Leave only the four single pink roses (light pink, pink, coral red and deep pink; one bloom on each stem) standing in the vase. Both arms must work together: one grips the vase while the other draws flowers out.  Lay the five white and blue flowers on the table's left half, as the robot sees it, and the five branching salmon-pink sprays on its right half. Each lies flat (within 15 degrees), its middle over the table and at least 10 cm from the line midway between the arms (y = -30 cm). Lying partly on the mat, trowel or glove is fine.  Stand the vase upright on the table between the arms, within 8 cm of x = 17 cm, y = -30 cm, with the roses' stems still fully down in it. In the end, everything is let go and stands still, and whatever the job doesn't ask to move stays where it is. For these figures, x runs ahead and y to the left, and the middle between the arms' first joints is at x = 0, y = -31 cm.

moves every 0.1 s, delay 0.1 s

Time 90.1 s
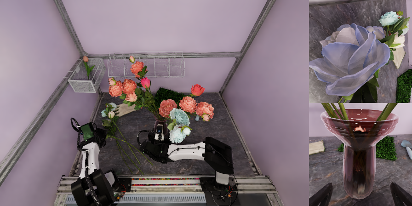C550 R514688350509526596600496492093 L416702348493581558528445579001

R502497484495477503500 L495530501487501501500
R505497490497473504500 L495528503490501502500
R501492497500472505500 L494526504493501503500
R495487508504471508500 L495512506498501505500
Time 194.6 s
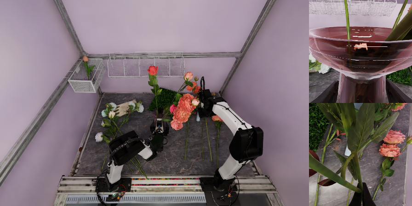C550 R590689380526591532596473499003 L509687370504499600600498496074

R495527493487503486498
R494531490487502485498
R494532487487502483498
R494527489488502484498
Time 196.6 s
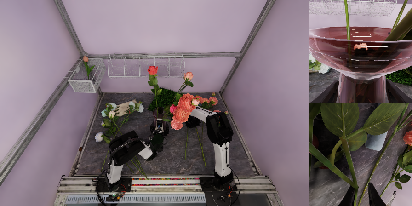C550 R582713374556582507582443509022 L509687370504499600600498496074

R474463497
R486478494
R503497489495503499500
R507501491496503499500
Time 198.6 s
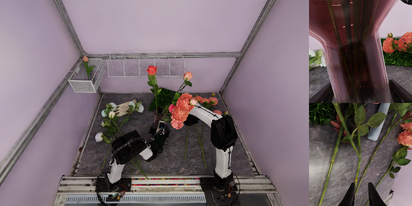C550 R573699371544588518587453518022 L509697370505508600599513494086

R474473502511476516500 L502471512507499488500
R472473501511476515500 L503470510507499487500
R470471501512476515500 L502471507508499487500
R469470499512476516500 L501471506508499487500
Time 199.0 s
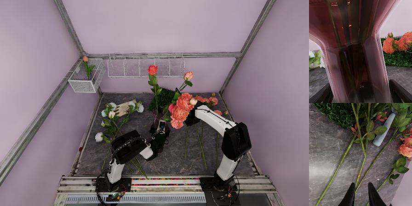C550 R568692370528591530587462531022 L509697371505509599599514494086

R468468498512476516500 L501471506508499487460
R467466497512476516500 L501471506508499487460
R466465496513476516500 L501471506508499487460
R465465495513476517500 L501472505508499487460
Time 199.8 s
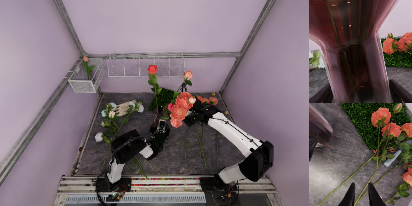C550 R552674364484586549576479561022 L509697372506509599599513493086

R463459491515476518500 L508461500507512489490
R463458490515476519500 L509462498507517489490
R463457489515476519500 L509465496507522489490
R464455488515476519500 L507469493507525490490
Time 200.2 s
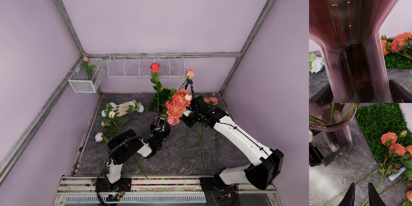C550 R543665361462577551566484574022 L511695373519511598598510480086

R464454487516476519500 L507470492507526490490
R465453486516476520500 L508467491508527489490
R466450485517476520500 L509465490509527488490
R467450484517476520500 L510465489509528489490
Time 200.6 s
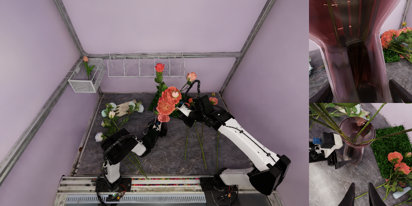C550 R535655357442566547553487584022 L511696373539515591591506460086

R469449483518476520500 L509466489509526489490
R471448482518476521500 L508466488509524490490
R473447481519476521500 L506467489510517491490
R476447480519476521500 L504467491510512491490
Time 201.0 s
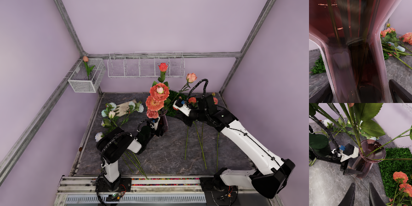C550 R528646353424552539538486591022 L511696374555515582583501444086

R478449479519475521500 L503469492511508492490
R480450479519475520500 L501471493511506492490
R484452479520476520500 L500476494511504492490
R486453478520476520500 L500480494511502493490
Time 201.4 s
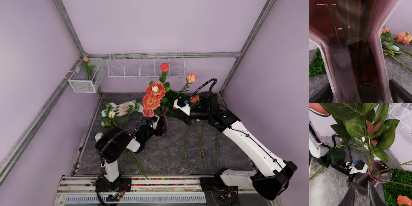C550 R522636348411536527521482596022 L511695373559515579580500440086

R489455478520476519500 L501480495511502493490
R491459479520477518500 L501480495511502493490
R494467482518481515500 L501479495510502493490
R495473484517482514500 L501479495510502494490
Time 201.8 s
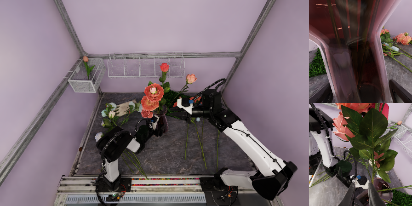C550 R519626344403520512507474596022 L511695373559513579580500440086

R496478486516483512500 L500479495509502494490
R496481487515483511500 L500479495509501494490
R495484488514484510500 L501479496509501494490
R494486489514485510500 L501479498509501494490
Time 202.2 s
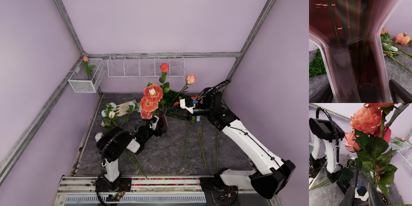C550 R517623342401513502497468595022 L511695372560513579580500440086

R493487489514486510500 L501479499508501495490
R493488489514487509500 L502479499508501495490
R496491491512490508500 L501480500507500495490
R499492492510493506500 L501480501507500495490
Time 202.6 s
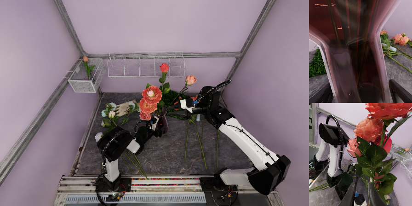C550 R515621341401506491489461591022 L511695372561511578579500439086

R500493493509496505500 L501481502507499496490
R500494494507497504500 L501483502506499496490
R501495494507497503500 L500485502505499497490
R501496494506497503500 L499487502505499497490
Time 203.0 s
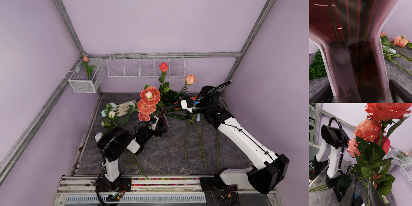C550 R515620340401505489488458590023 L511694372561509579579500439086

R501496495506498503500 L499487502505499497490
R501496496504499502500 L500487502505499497490
R501495497503500502500 L500488502504499497490
R501494497503500501500 L500489501504500497490
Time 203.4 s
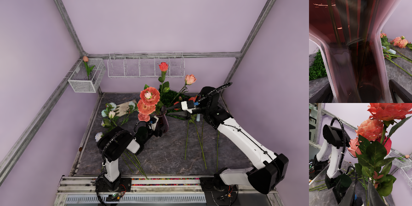C550 R515621340401503487487455589023 L511693372561508579579500439086

R501495497 L500489501504500497490
R500498498 L501489501504500498490
L501489501504500498490
L501489501504500498490
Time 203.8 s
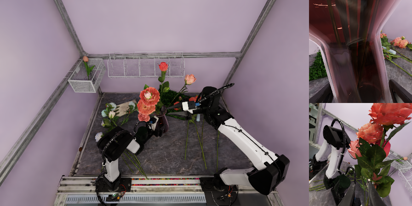C550 R515620339401503487487453587023 L511693372561508579579500439086

L500489501504500498490
L501489501504500498490
L500490501503500498490
L501490501503500498490
L501490501503500498490
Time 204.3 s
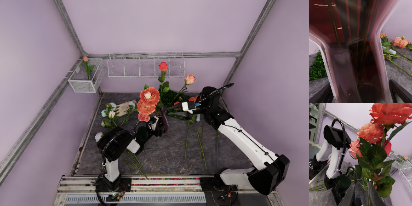C550 R515620339401503487487454588023 L511693372561508579579500439086

R500498500 L501490501503500498490
R500497500 L500491500503500498490
R500498501 L500492500503500498490
L500492500503500498490
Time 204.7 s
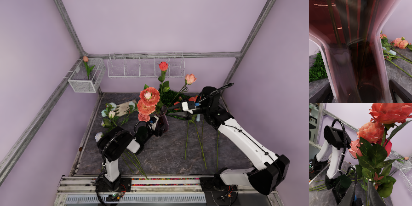C550 R515619339401503487487454588023 L511693372561507579579500439086

L500492500503500498490
L499492500503500498490
L500492500503500498490
L500492500503500498490
L500493499502500498490
L500492500502500498490
L499493500502500498490
L499493500503500498490
L500493500503500500490
L500495499504500501490
L500497500505500504490
L499499500505500507490
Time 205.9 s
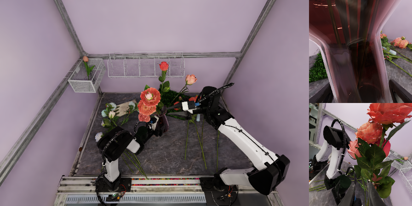C550 R515619339401503487487454588023 L511693372561507579579502439086

L499502500505500509490
L499506500505500509490
L499505500503500507490
L499507500502499506490
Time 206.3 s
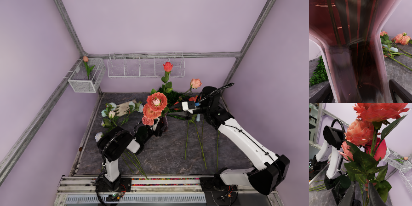C550 R515619339401503487487454588023 L511693372561507579578511439086

L499510500501499506490
L499511500500499504490
L499513500499500503490
L499515500
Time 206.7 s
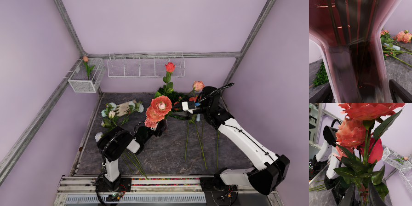C550 R515619339401503487487454588023 L510693373560507580578515440086

L499516500
L500515499
L500512499
L500508499
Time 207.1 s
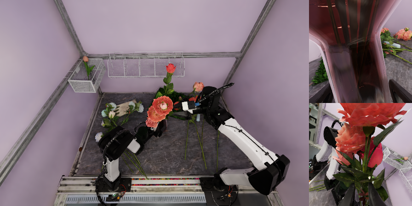C550 R515619339401503487487454588023 L510695373560509579578515439086

L499508499
L499508499
L500507499
L500503499
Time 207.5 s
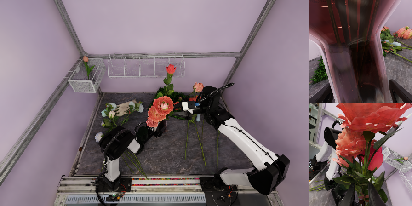C550 R515619339401503487487454588023 L510697373560510579578515439086

hold
hold
hold
hold
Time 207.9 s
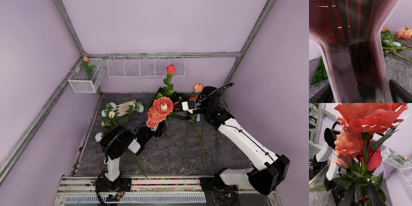C550 R515619339401503487487454588023 L510697373560510579578515439086

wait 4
R493503501
R485507502
R479508502
R476509502
R479507503
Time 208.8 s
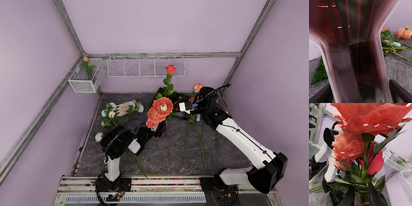C550 R510620338401503486486452587023 L510697373560509579578515439086

R481504502
R487502503
R492500502
R496499502500501500491
